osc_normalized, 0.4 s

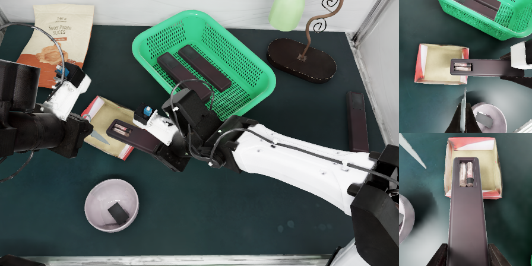R 287 57 103, 30 54 -78, 89 -46 2, 47. L 275 197 206, 48 -34 -81, -44 -89 12, 4. Camera -7 6 728, 47 -5 -88, -1 -100 5

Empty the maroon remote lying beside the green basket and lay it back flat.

[0.035, 0.019, -0.128, 0.036, -0.012, -0.031, 0.98, 0.010, 0.003, -0.177, 0.045, 0.016, -0.038, 1.00]
